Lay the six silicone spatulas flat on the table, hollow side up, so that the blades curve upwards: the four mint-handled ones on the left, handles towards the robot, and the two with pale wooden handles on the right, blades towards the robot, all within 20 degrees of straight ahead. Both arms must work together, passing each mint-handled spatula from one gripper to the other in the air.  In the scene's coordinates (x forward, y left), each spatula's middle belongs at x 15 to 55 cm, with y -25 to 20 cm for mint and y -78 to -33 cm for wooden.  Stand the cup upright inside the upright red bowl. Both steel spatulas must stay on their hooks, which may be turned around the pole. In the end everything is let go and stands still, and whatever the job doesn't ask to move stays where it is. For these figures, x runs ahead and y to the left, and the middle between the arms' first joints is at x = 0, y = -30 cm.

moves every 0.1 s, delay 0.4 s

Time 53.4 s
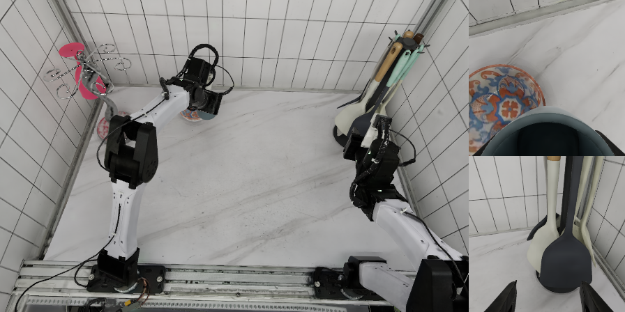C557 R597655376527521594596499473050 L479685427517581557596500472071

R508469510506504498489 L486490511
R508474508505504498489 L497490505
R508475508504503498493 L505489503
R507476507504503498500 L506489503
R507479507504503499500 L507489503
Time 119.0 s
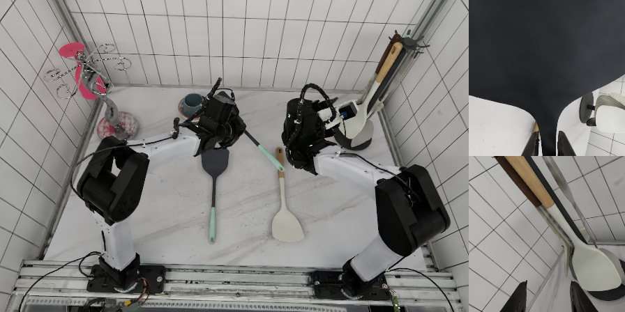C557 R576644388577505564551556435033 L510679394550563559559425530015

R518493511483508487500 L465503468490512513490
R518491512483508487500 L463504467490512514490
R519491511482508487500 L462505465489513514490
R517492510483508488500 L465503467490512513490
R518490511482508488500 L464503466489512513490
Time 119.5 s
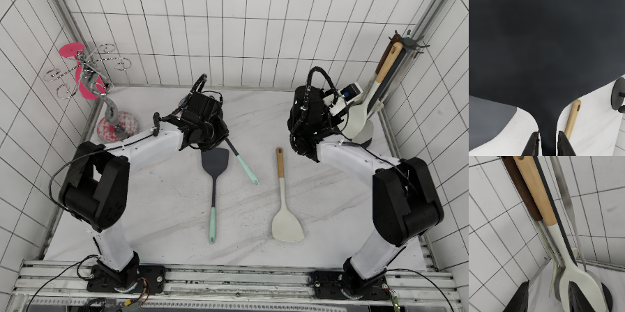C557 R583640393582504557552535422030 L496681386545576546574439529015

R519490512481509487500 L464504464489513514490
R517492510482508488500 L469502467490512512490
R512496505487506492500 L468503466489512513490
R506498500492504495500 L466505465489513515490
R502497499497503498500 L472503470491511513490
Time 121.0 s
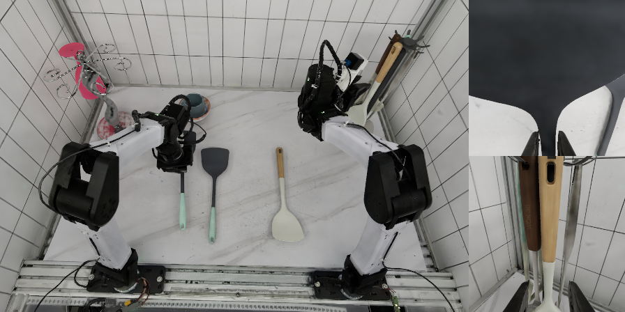C557 R593633399590502544544498410030 L462698363510599506599490505014

L496513489496502505490
L496511489496502505490
L496511489495502505490
L496511489495502505490
L496511488495502505490
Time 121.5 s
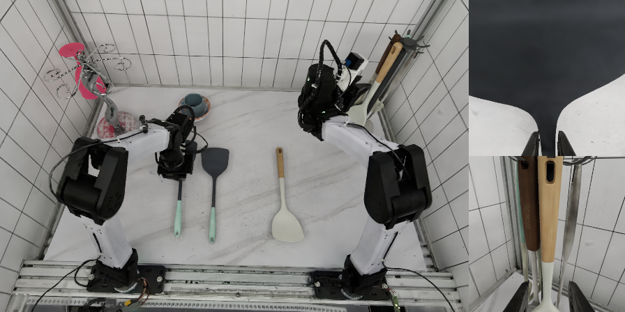C557 R593634399590502544544498410030 L460705360504600501600496500014

L495507487495501505490
L496504488495501504490
L496502489495501504490
L496502489495500504490
L496502488495500504490
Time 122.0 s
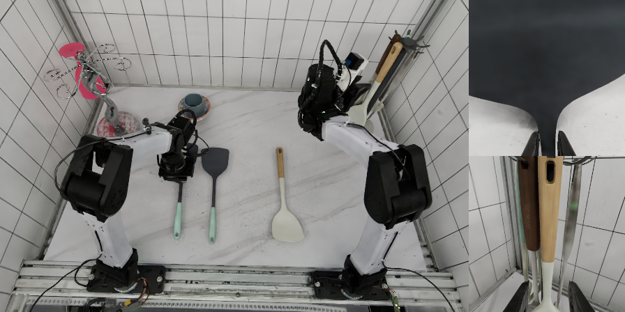C557 R593634399590502544544498410030 L460709360503600501600497499014

L496501489495500504490
L496501490496500503490
L496501491496500503490
L497500494497500502490
L498500496
hold
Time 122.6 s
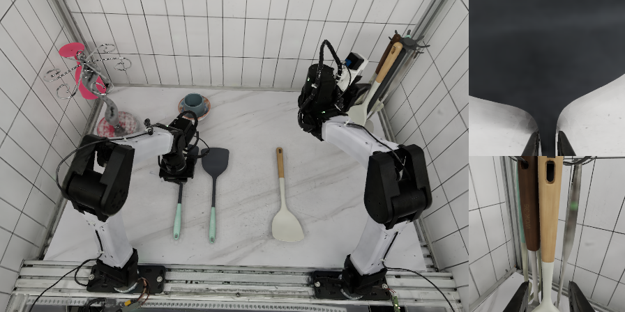C557 R593634399590502544544498410030 L460709359501600500600499498014

hold
hold
L501499502
L501499502
R505505503 L501499502501499499522
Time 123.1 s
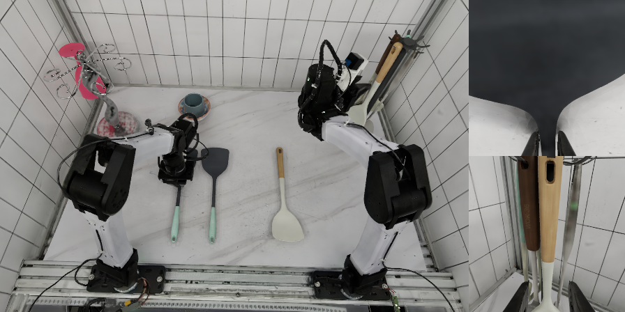C557 R593634399590502544544498410030 L459710357499600497600501497014

R511510506 L501499502501499499522
R515514509 L501499502501500499518
R516516510
R514517509501498500500 L501487501
R513518509 L501474502
R512517509500498500495 L500460503508497498500
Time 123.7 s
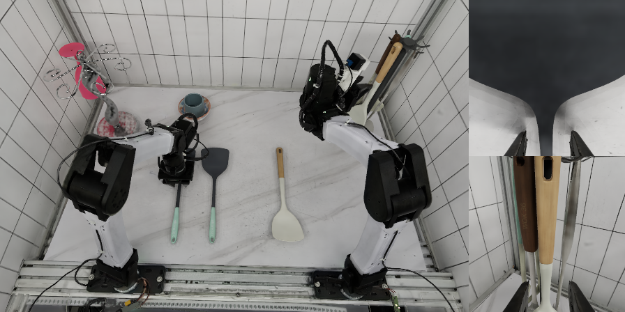C557 R596635400591502542542498409030 L459710357499600497600501498035

R511515509500498500495 L499450503515495497500
R507510506 L498460499513495498500
R507506506 L496466498515495498500
R507504506 L495476497514494499500
R506504505 L495483497511495499500
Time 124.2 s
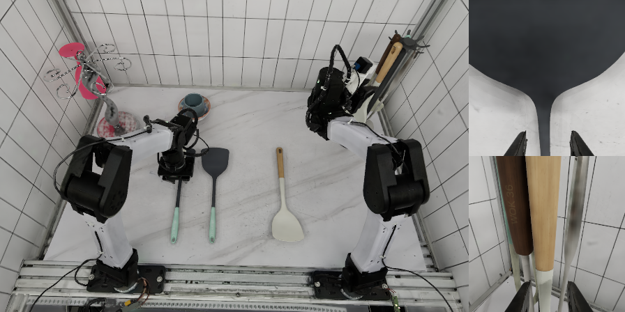C557 R603640403591502541541499409027 L460704359500600501600500499035

R506504505 L497478505515494498500
R505502506 L498480508516494498500
R504501506 L497482506516494498500
R503500505 L498485506513496498500
R501499504 L498486507513496498500
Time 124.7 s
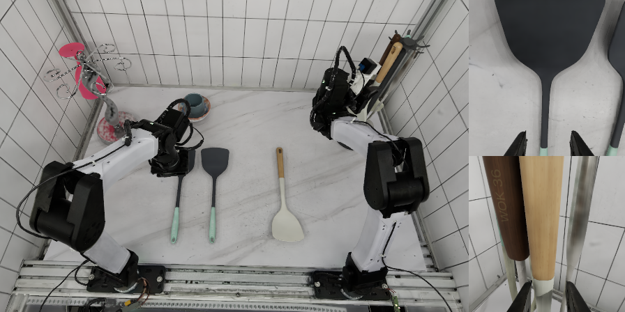C557 R607642405591502541541499409026 L459691359503598518600496505035

R500498503 L499488507512497499500
R500498503 L499488506511497499500
R501498503 L499487507512497499500
R501498504 L498487507512496498500
R501499504 L498487506512496498500
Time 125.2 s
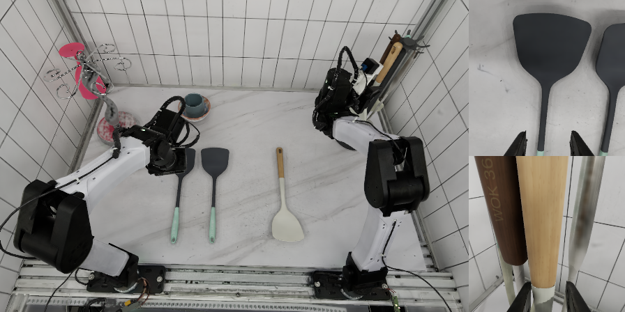C557 R609643406591502542542498409026 L458685360504595531599493509035

R500499503 L499489506510497499500
R499499502 L500492506507498499500
R499499502 L500495505505499499500
R499499502 L499496504504499499500
L499497504504500499500
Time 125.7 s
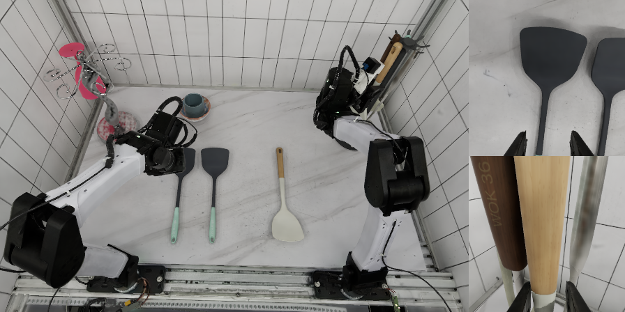C557 R609642406591502542542499409026 L458682360504591540599491512035

L500497504504500500500
L500497504504500500500
L500497503503500500500
L500498502
hold
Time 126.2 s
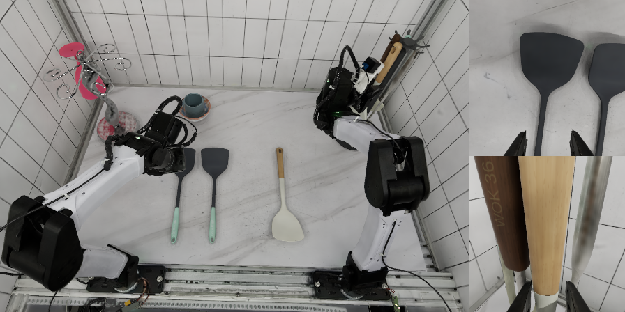C557 R609642407590502543543499410026 L458681361504590542599490513035

hold
hold
hold
R500500500500500500475
R500500500500500500475
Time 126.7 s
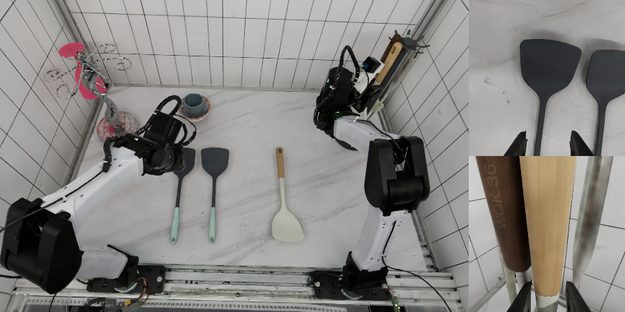C557 R609642407590502543543499410026 L458680362504589545599489513035

R500500500500500500484
R500500500500500500485
R500500500500500500485
R500499500
R500498500
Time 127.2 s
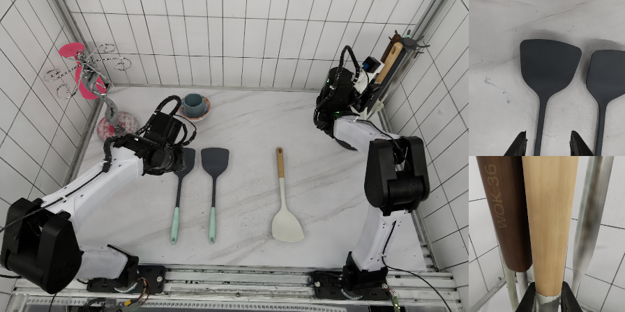C557 R609642407590502543543499410016 L458680362504589546599489513035

R501497499500496500490
R501496498500491500490
R501496497500484500490
R502496494500479500490
R502496494500476500490
R501496495500474500490
R499496496501472501490
R499496497501472501490
R499497497501472501490
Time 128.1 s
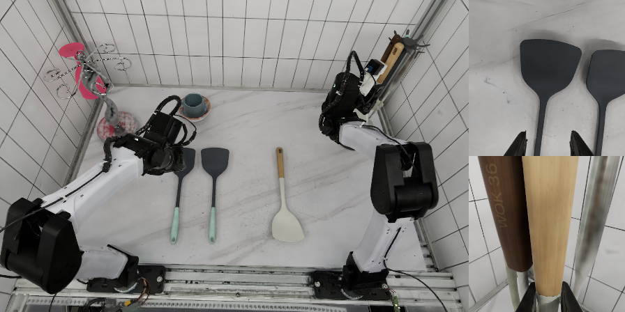C557 R610642407583502556556498417016 L458680362504589546599489513035

R498497497501472501490
R497497497501471501490
R497497496501471501490
R496498496501471501490
R495498495501471501490
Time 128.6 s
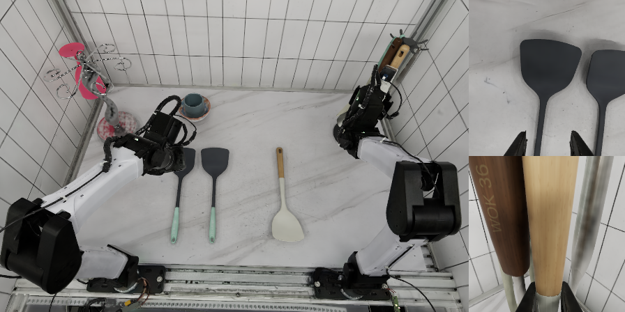C557 R612642405561503579579498439016 L458680362504589546599489513035

R494498495501471502490
R493498495501471502490
R493498494501470502490
R492498494501470502490
R491497496501470502490
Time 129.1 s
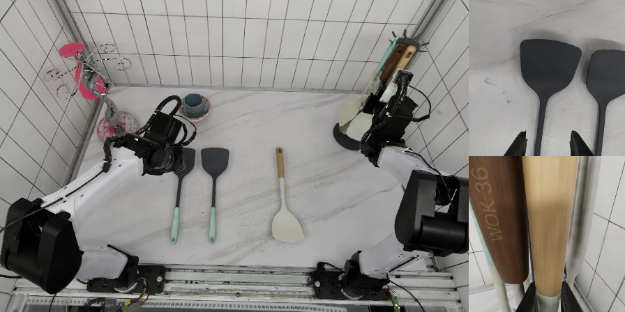C557 R615642405532504595595499468016 L458680362504589546599489513035

R490498499501469502490
R490498499500473502490
R490498498500476502490
R490497496500484502490
R490496494500489502490
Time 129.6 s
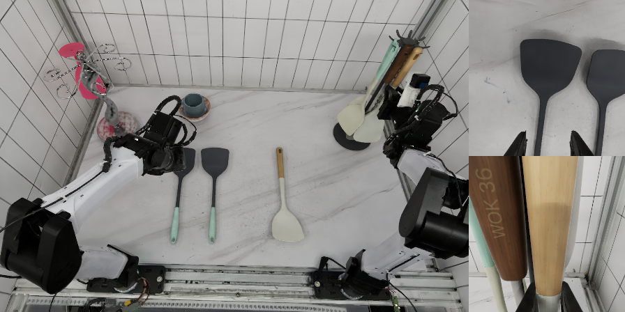C557 R618642405500504600600500500016 L458680362504589545599489513035

R492495492500494502490
R495494491500496501490
R497492489
R499491486
R500490482
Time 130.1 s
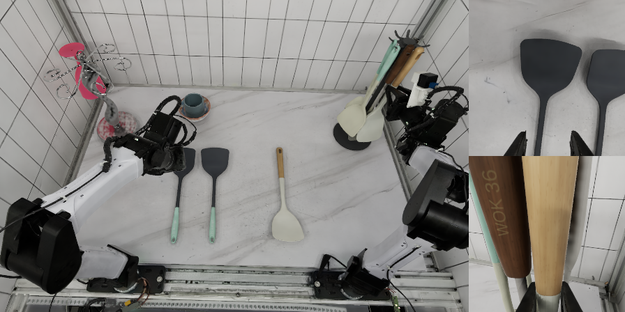C557 R617642405480503598598501520016 L458680362504589545599489513035

R501490480
R499491482
R498494484
R498496485
R497494484
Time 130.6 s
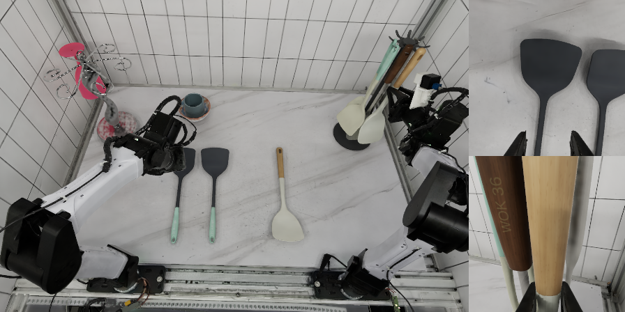C557 R618641403477503597597502523016 L458680362504589545599489513035

R497491484
R497488483
R496487486503499500490
R495488489503499500490
R494489492
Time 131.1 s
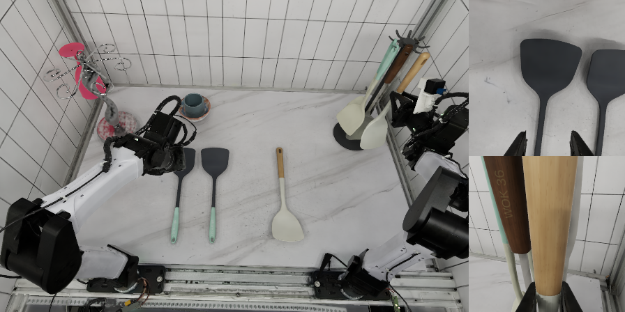C557 R619642399478505597597503522016 L458680362504589545599489513035

R494488492503499500490
R494488492503499499490
R494488493503499499490
R495488494503499499490
R497492497
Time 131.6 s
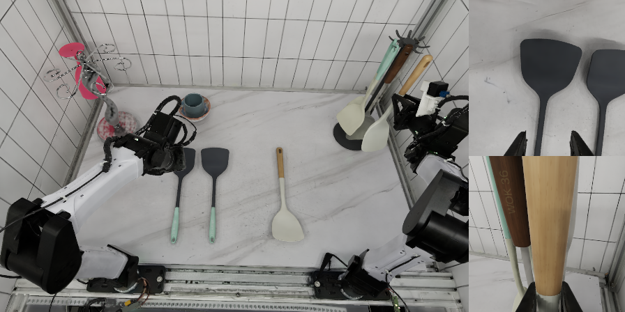C557 R619642397478505597597504522016 L458680362504589545599489513035

R499497499
hold
hold
hold
R505500486
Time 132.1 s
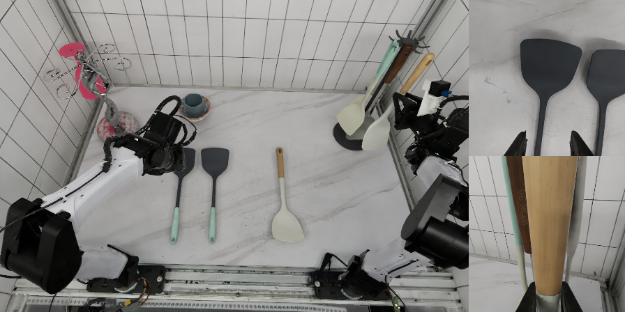C557 R618639395477503597597502523016 L458680362504589545599489513035

R509500471
R509499471
R501501473495500499490
R492509477489500498490
R485524475481501498490
R482535475476503498490
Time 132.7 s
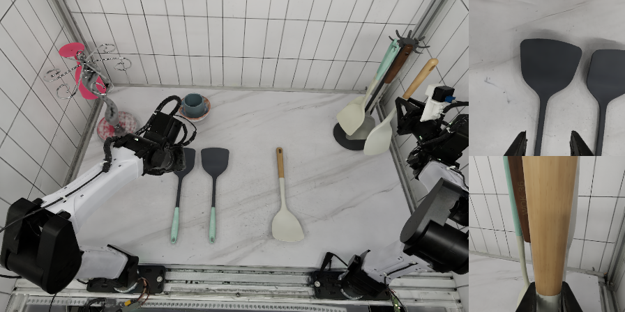C557 R620640390478503598598503522016 L458680362504589545599489513035

R480547477472504498490
R478556478470505499490
R481550484474504500490
R480549484474504499490
R479547484474505497490
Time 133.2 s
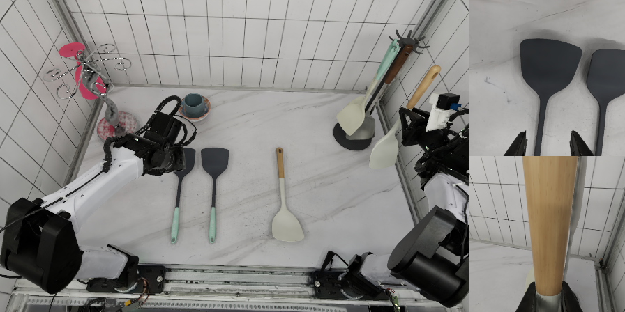C557 R617639379481514597598501519016 L458680362504589545599489513035

R481539486479504497490
R479539484477504497490
R479541482475505496490
R483534485479503497490
R483533485478503497490
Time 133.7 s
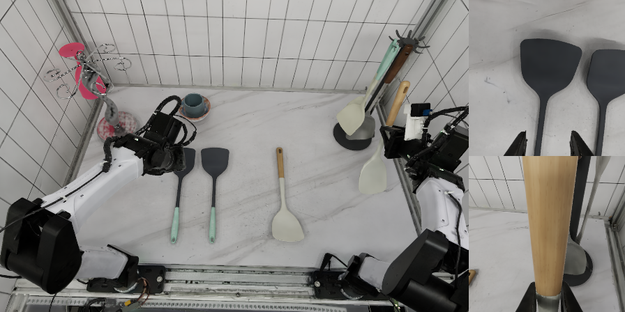C557 R608652374484540590599506515016 L458680362504589545599489513035

R484533485476504496490
R478535485472504496490
R477536486471504496490
R481538486470506496490
R482540484469507495490
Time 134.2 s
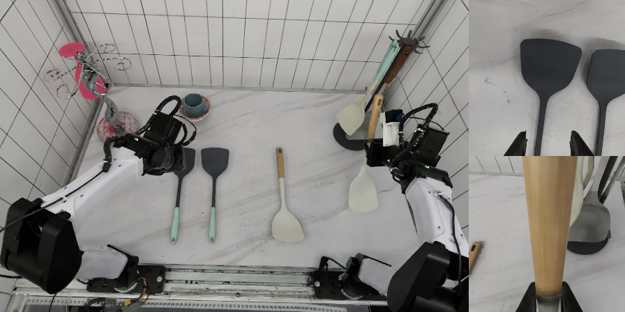C557 R599664370488560579599506511016 L458680362504589545599489513035

R482541483469507495490
R482540483469507495490
R482541482469506494490
R481541481469506494490
R481542480470506494490
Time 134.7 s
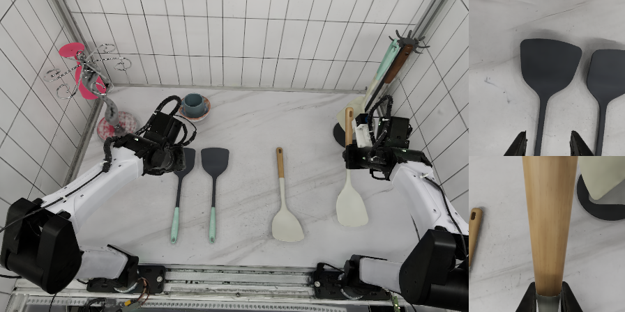C557 R588676367491582556600506508016 L458680362504589545599489513035

R484541480472506495490
R489533481476505495490
R494528483481504495490
R496523485485502496490
R496522486487501496490
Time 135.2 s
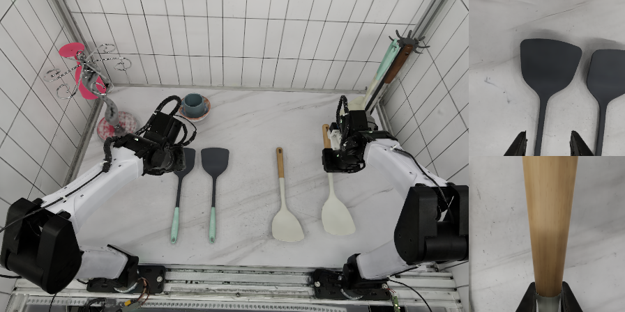C557 R578691364495596526600505502016 L458680362504589545599489513035

R497520487488501496490
R497518488489500497490
R498515489490500497490
R498513490491500497490
R498513490491499497490
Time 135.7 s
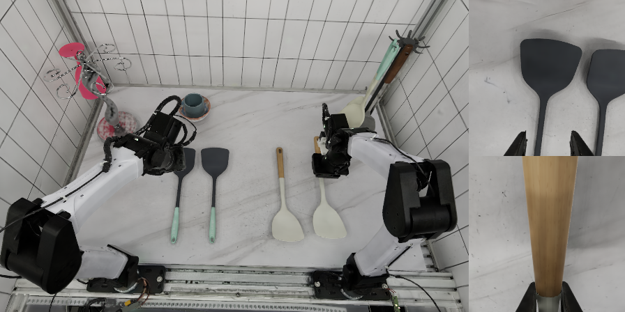C557 R575701362497599511600503497016 L458680362504589545599489513035

R497512490491499497490
R498512490491499497490
R499509490492499497490
R500507490492499497490
R500505490493499497490
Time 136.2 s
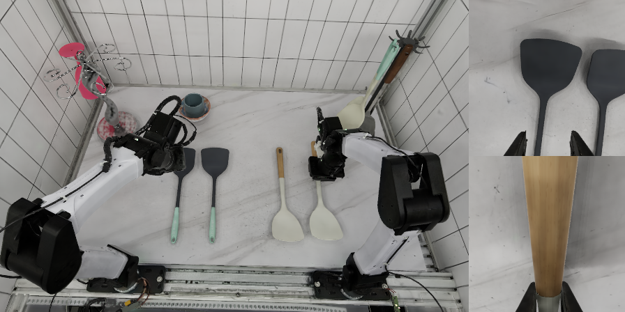C557 R573705362498600507600502496016 L458680362504589545599489513035

R500505489492499497490
R501505488492498497490
R501505488492498497490
R501504488493499497490
R502503489494499498490
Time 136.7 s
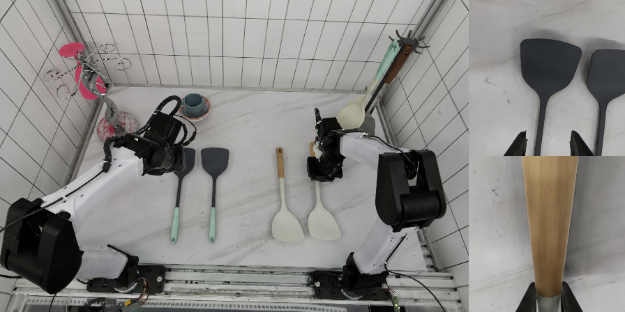C557 R573706362498600506600502495016 L458680362504589545599489513035

R502501492496499499490
R502500495
R501500498
hold
hold
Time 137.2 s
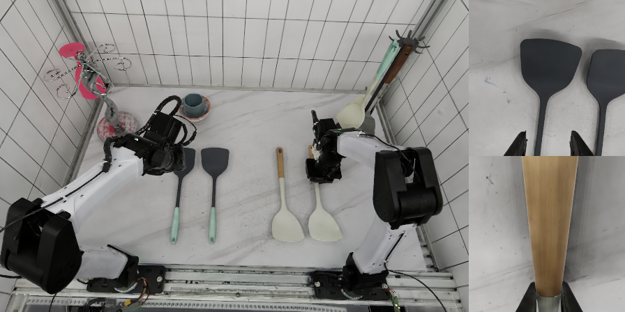C557 R573708360500600501600500496016 L458680362504589545599489513035

hold
R500500501500500500523
R500500501500500500523
R500500501500500500519
hold
